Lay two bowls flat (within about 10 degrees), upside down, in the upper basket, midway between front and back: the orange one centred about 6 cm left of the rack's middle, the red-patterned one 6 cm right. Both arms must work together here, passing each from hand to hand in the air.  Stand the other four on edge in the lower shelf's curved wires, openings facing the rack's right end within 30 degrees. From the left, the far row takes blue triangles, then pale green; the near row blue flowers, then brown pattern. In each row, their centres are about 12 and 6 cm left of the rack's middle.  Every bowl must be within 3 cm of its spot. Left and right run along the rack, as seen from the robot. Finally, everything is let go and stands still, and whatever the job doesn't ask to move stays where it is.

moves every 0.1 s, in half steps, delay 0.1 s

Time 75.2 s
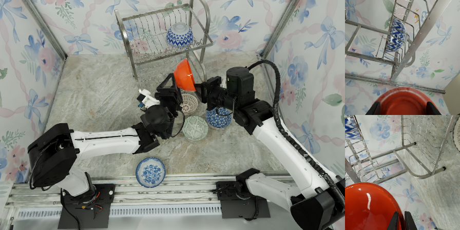C561 R519645359435543563515588455008 L501636362517489598469405495049

L500498500500500500492
R499506498 L500500500501500502492
R500506500 L502500499501500502492
R500506500 L502500499501500502492
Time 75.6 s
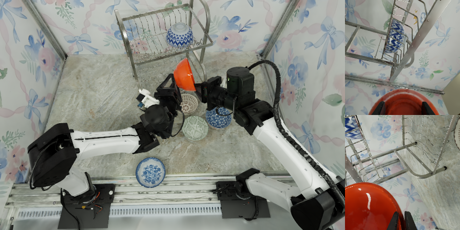C561 R519644359435543563515588455008 L501636362516489598469405494039

R500506500 L502500499501500502495
R500506500 L502500499500500500495
R500506500 L502502499500500500506
R500506500
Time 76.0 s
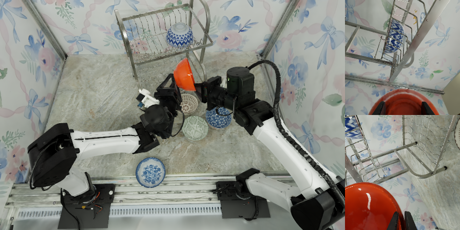C561 R519644359435542563515588456008 L501636362516489598469405494039

R500506500
R500506500
R500506500
R500506500
R500506500
R499506498
R499506498
R499506498
R500506500
R500506500
R499506498
R500504497499500498532
R500504497499500498532
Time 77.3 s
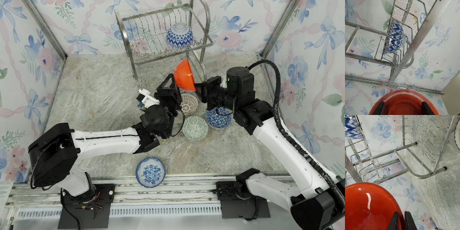C561 R519644359435543563516588456011 L501636362516488598469405494039

R500502500500500500523
R511488512504506502500 L492500503
R511486512505506504500 L492500503
R510486510505506504500 L492500503
R532474497504506502500 L492500503
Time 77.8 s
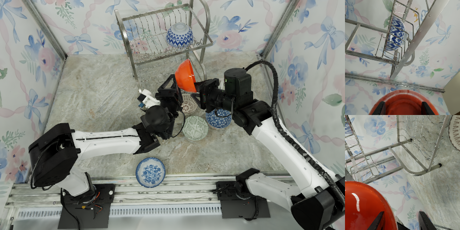C561 R517647357434545559518587454038 L502636362517488598469405494039

R557462486506506501500 L492500503
R575450474506504501500 L494500502
R578454464515494494500 L495472506500496514500
R572462460524482485500 L495446511501496529500
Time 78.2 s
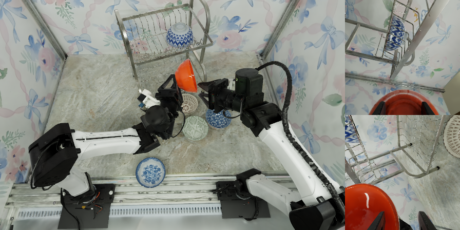C561 R526644356436545562517587454038 L502636362518489598469405494039

R554482466530472476500 L495420513499494540500
R535498470532466472500 L489402515501494546500
R520508476536462472500 L481402518502494550500
R516514478538462470500 L481416521498494556500
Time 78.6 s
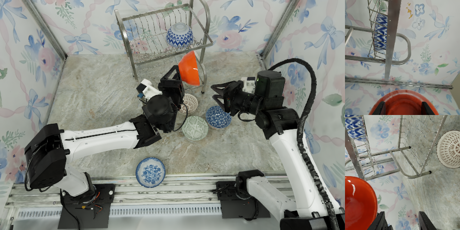C561 R536643353434544561529589466038 L503625364518490598484402493039

R517520483538462470500 L481434526496494560500
R514520485539462469500 L481440526495494562500
R513522488541464471500 L478444531495494562500
R512528489539464472500 L476448535495494562500
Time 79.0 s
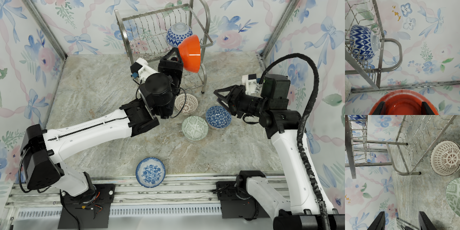C561 R539647351430544556545588487038 L501611368516494598507401493039

R513532491539464472500 L476458542494494561500
R511530492539464472500 L479472547494494563500
R511530492541464471500 L484490553492494565500
R511530492541466471500 L485498555491494566500
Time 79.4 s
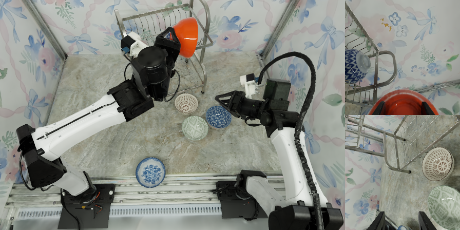C561 R542653350427545552557581510038 L497599374514496599529405492039

R511532492539466472500 L482502557489494564500
R513532491539466472500 L479500557491494563500
R513534491539466472500 L475504557491494560500
R513534491540466474500 L473508559491494560500
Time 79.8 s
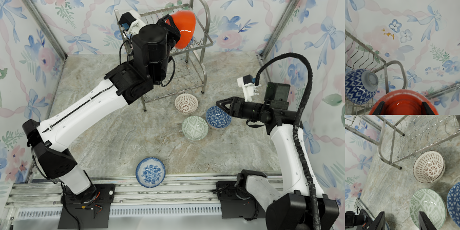C561 R544658349426546549564569533038 L494596383510502599554416496039

R512534489539464475500 L474514560491494560500
R512534489539464475500 L475518562491494560500
R512534489539464475500 L474524560490494559500
R511536487539466475500 L474526560490494559500
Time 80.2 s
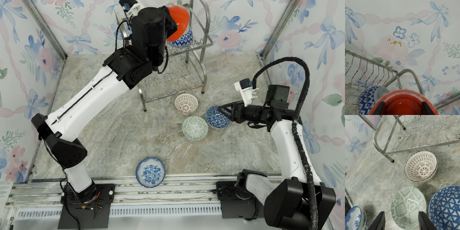C561 R546665349424548545565552555038 L490596393506507600573432500039

R511536487537466476500 L471530560490494559500
R512536486537466476500 L470532558489494557500
R513534488535466477500 L471540555488492558500
R514536485535466477500 L472544554486492557500
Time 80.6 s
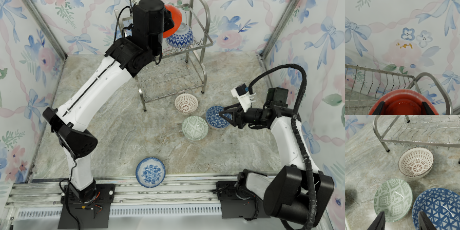C561 R549671348424550542561531573038 L486600402501511599588452505039

R513536483535466477500 L472556550485494555500
R513536483535466477500 L471562545482494554500
R514536485535466477500 L470572537480494551500
R514536485533466477500 L471574531479494547500
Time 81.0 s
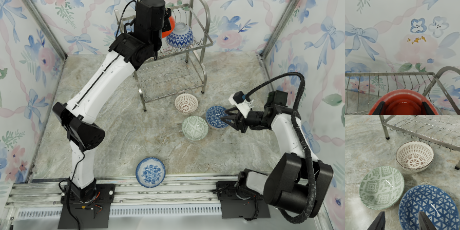C561 R552677347424553539550509586038 L483607410496518598597475508039

R510526486523476484500 L478554518484494533500
R511526485521476485500 L479556512485494528500
R514526485520478483500 L481562511484494522500
R512526486514482485500 L480562510484494519500
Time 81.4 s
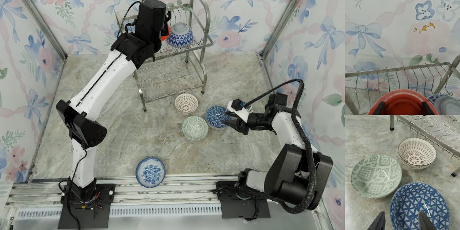C561 R553681347424554537538490592038 L482614412493524597599490509039

R511524485512482486500 L479554508486494515500
R510524483509484489500 L482550506485494510500
R510524483507486490500 L485544503487494509500
R508520484504488492500 L485538503487494507500
